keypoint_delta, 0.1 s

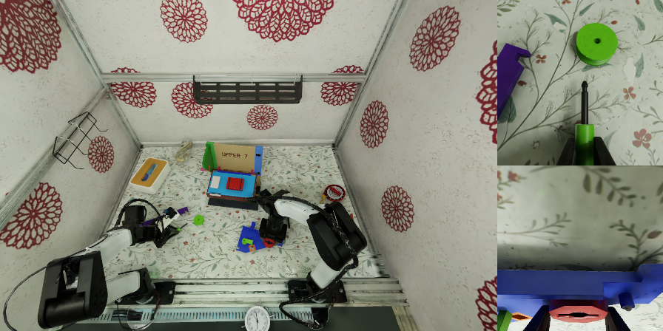R 82 849 309, -11 97 -22, 96 5 -27, 42. L -313 848 348, 52 76 39, 67 -8 -74, 14. Camera 879, 0 77 64, 100 0 0

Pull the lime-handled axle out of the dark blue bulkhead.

R503512499551503487470497510 L498504505491495524511489505
